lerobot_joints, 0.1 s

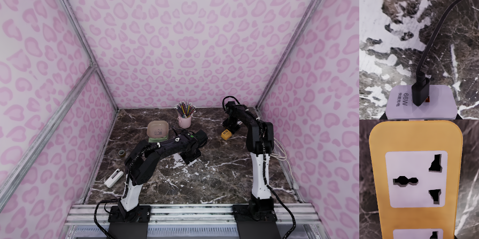R joints 4 137 114 -62 9 55, 485 -293 31, 9 -14 -99, -78 -62 1, 49. L joints -50 116 87 -53 -2 -82, 266 -9 63, 9 -9 -99, 52 -84 12, 50. Camera -119 50 885, 64 1 -77, -1 -100 -1
{"right_j1.pos": 3.9, "right_j2.pos": 136.8, "right_j3.pos": 114.4, "right_j4.pos": -62.4, "right_j5.pos": 9.0, "right_j6.pos": 55.1, "right_grip.pos": 53, "left_j1.pos": -50.4, "left_j2.pos": 115.9, "left_j3.pos": 87.0, "left_j4.pos": -53.4, "left_j5.pos": -1.8, "left_j6.pos": -81.6, "left_grip.pos": 54}

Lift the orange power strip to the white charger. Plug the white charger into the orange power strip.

{"right_j1.pos": 7.6, "right_j2.pos": 133.7, "right_j3.pos": 112.3, "right_j4.pos": -62.8, "right_j5.pos": 9.4, "right_j6.pos": 56.7, "right_grip.pos": 39, "left_j1.pos": -52.0, "left_j2.pos": 110.7, "left_j3.pos": 79.6, "left_j4.pos": -43.3, "left_j5.pos": -9.9, "left_j6.pos": -75.0, "left_grip.pos": 42}
